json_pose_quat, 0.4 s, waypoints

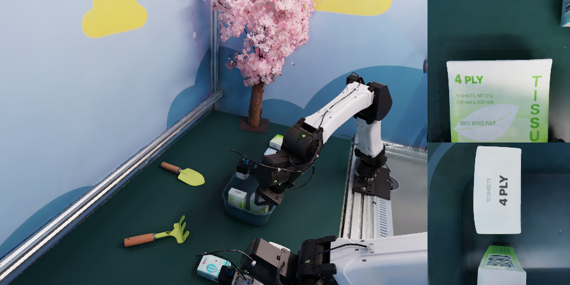R 289 55 77, 42 -4 -90, 0 -100 4, 19. L 202 325 16, 35 5 -94, 13 -99 0, 75. Camera 157 611 651, 38 -74 -56, -89 -46 0
{"right": {"position": [0.289, 0.055, 0.077], "rotation": [0.022, 0.976, 0.003, 0.217], "gripper": 0.019}, "left": {"position": [0.202, 0.325, 0.016], "rotation": [0.013, -0.982, -0.065, -0.177], "gripper": 0.075}}

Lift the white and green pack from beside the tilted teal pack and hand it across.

{"right": {"position": [0.296, 0.060, 0.066], "rotation": [0.009, 0.973, 0.003, 0.229], "gripper": 0.016}, "left": {"position": [0.214, 0.326, 0.018], "rotation": [0.010, -0.978, -0.061, -0.201]}}
